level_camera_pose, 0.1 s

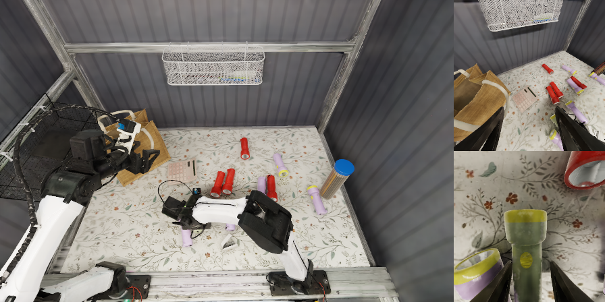R -119 849 341, 0 94 33, 100 -1 4, 52. L -261 531 448, 43 45 78, 88 0 -48, 74. Camera 872, -1 77 64, 100 1 0
R470712335500594533600499504052 L435633362543545578588500452074

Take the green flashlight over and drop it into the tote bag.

R470712335500594533600499504047 L435633362543545578588500452075
